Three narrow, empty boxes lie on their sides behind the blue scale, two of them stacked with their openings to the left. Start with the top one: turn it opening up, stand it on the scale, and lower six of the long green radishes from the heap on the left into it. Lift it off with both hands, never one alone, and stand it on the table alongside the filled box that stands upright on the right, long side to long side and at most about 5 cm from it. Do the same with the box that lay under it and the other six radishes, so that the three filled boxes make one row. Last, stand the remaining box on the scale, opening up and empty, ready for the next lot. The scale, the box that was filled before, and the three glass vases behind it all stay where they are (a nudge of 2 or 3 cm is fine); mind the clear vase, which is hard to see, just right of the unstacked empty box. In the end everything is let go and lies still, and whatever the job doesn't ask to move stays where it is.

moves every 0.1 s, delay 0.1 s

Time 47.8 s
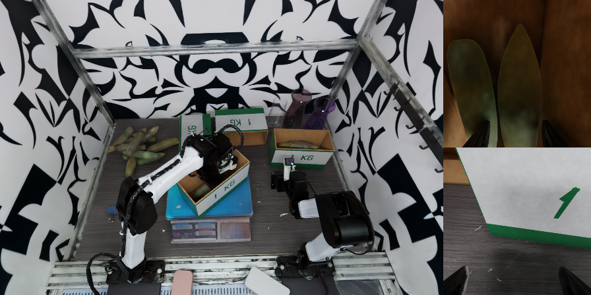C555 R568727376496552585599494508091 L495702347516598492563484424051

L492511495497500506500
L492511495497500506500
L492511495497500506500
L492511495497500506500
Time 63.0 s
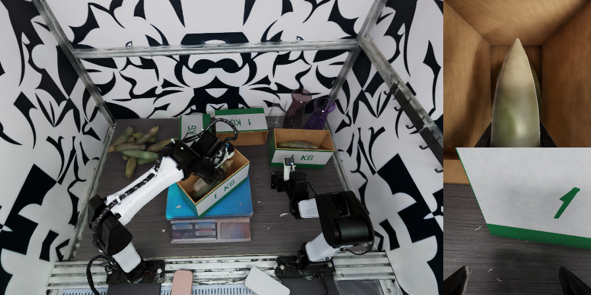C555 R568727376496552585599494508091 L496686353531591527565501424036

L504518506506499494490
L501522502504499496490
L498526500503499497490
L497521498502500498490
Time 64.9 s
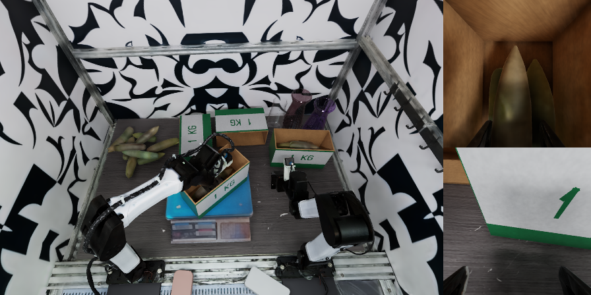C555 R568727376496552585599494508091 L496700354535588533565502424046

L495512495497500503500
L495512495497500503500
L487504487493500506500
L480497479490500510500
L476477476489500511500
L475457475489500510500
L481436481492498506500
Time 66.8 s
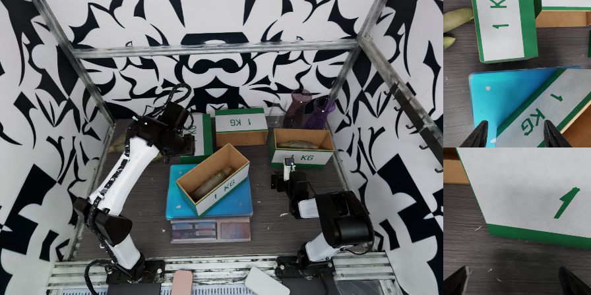C555 R568727376496552585599494508091 L466670370515591539599483502055

L442520524494452495500
L443525526494452496500
L444529527493452496500
L444532526493452496505
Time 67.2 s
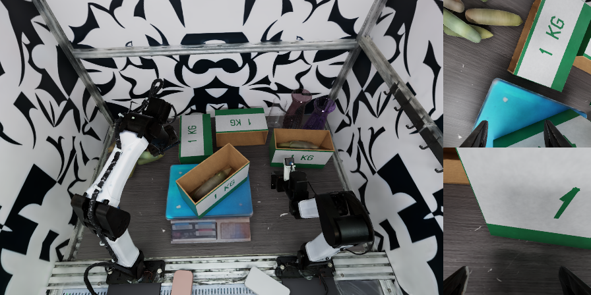C555 R568727376496552585599494508091 L451674377504592539588478542055

L443533525493451496505
L443530524494452497500
L443527524495453498500
L448523522496460499500
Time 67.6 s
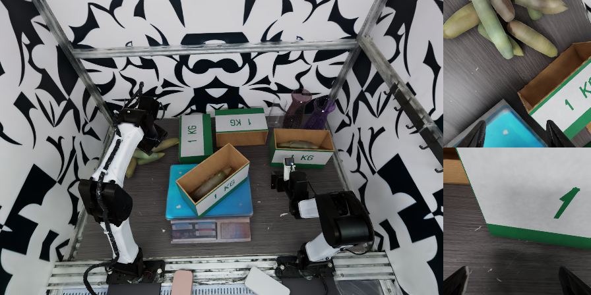C555 R568727376496552585599494508091 L435686386492595530558480579060

L453521519496465499500
L464515511496474500500
L473510504496482501500
L484505495495489502500
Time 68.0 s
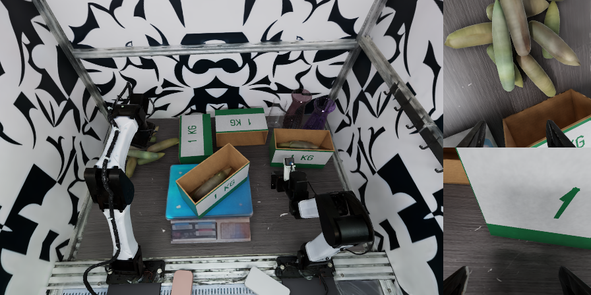C555 R568727376496552585599494508091 L420694396486596525523479595060

L489501491495493502500
L491500489495496502500
L491501488494497503500
L491501488494497503500
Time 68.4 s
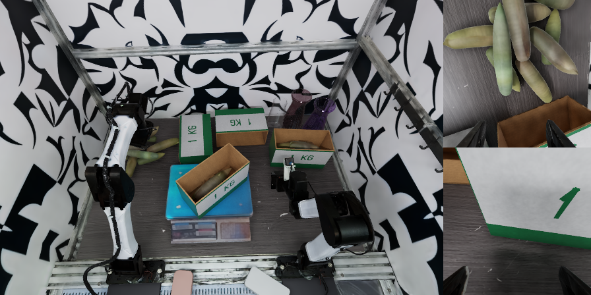C555 R568727376496552585599494508091 L419694397485596525518478596060

L491501488494497503500
L492502490495498502500
L494502492496499502500
L497502495
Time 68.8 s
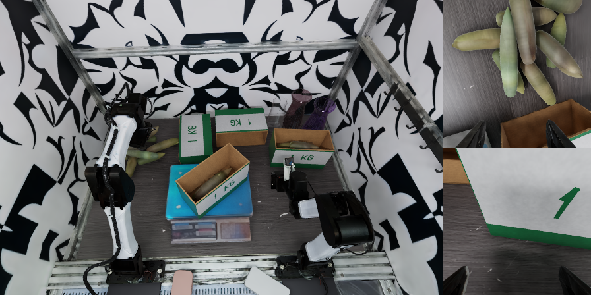C555 R568727376496552585599494508091 L418694396483596522516481597060

L499501498
hold
hold
hold
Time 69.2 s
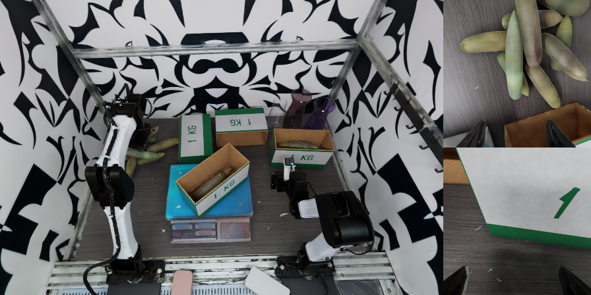C555 R568727376496552585599494508091 L417695394482596519516484597060

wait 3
L502507512505499498500
L502515524510499497500
L499538521508498496500
L496556514503498496500
L494556510502498496500
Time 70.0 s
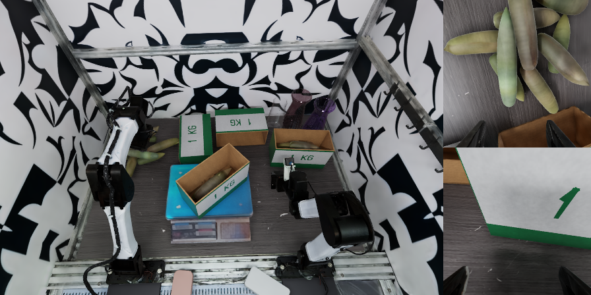C555 R568727376496552585599494508091 L416703397482596521515482597060

L495547513504498496500
L497541514504499497500
L499541511502500497500
L500534507500500497500
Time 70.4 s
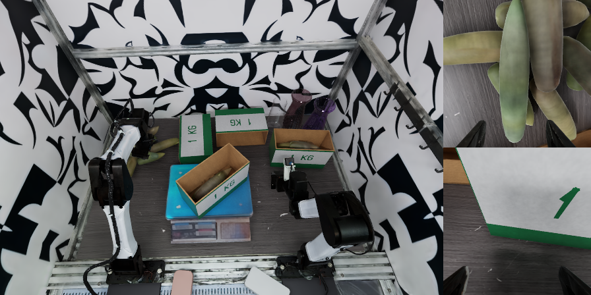C555 R568727376496552585599494508091 L413718398482596519513483598060

L500528503499500497500
L501517501500500497500
L502511499500500497500
L503508498500500497500
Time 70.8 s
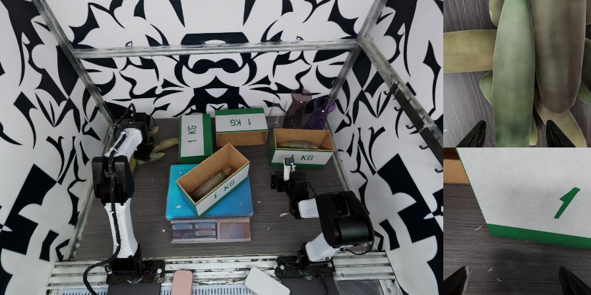C555 R568727376496552585599494508091 L412725400482596519512483598060

L503506498500500497500
L503507498500500497500
L503507497499501497500
L503505497499501497500
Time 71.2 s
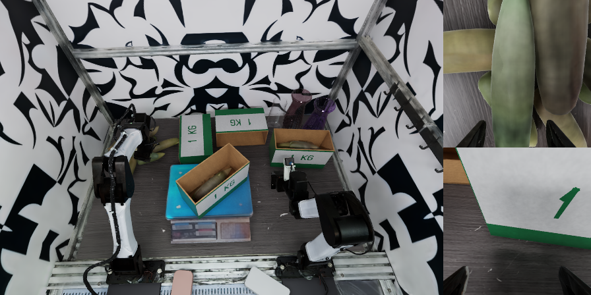C555 R568727376496552585599494508091 L413726400482597519512483598060

L502502499
hold
hold
hold
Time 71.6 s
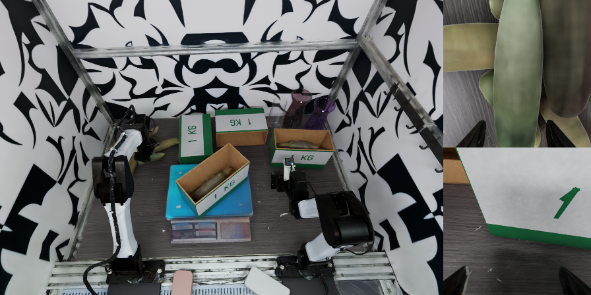C555 R568727376496552585599494508091 L413727399485597519512483598060

hold
hold
L499502501500500500488
L498506501500500500488
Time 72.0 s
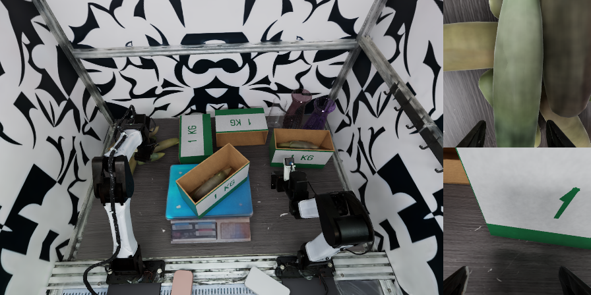C555 R568727376496552585599494508091 L413727399485597519512483598057

L498506501500500500460
L499506501500500500460
L500504501500500500467
L500504501500500500467
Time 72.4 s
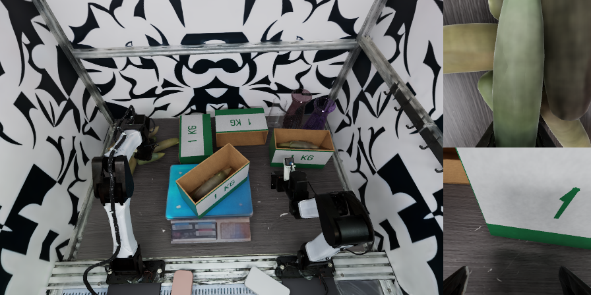C555 R568727376496552585599494508091 L413727399485597519512483598034

L500504501500500500467
L500504501
L500504501
L500504501
L500504501
L501492495499502500490
L502481488497504500490
L509454492502514500490
L516427496506523500490
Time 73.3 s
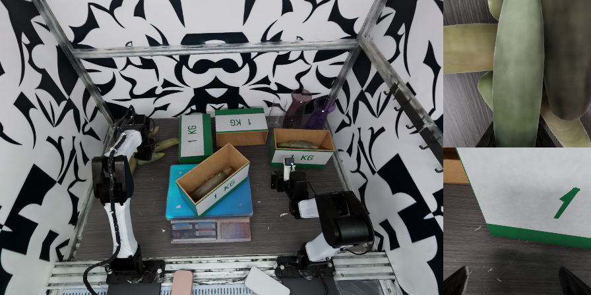C555 R568727376496552585599494508091 L413727399485597518514484598034

L527416489509534500490
L535410484512541499490
L541420474511547500490
L545437466508550500490
